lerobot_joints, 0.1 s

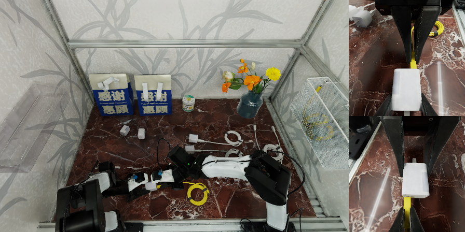R joints 58 114 68 -11 -30 -37, 174 132 44, -17 68 -71, 97 25 0, 8. L joints 17 79 20 -36 59 94, 168 201 37, 19 -84 -51, -97 -23 2, 35. Camera -111 84 875, 63 -1 -77, 0 -100 1
{"right_j1.pos": 57.7, "right_j2.pos": 113.5, "right_j3.pos": 68.3, "right_j4.pos": -10.8, "right_j5.pos": -30.3, "right_j6.pos": -37.5, "right_grip.pos": 9, "left_j1.pos": 16.7, "left_j2.pos": 78.7, "left_j3.pos": 20.4, "left_j4.pos": -36.3, "left_j5.pos": 59.1, "left_j6.pos": 94.1, "left_grip.pos": 37}

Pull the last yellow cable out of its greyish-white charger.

{"right_j1.pos": 55.4, "right_j2.pos": 111.6, "right_j3.pos": 67.9, "right_j4.pos": -16.8, "right_j5.pos": -27.0, "right_j6.pos": -38.4, "right_grip.pos": 0, "left_j1.pos": 17.6, "left_j2.pos": 78.7, "left_j3.pos": 19.9, "left_j4.pos": -35.0, "left_j5.pos": 54.0, "left_j6.pos": 94.1, "left_grip.pos": 0}
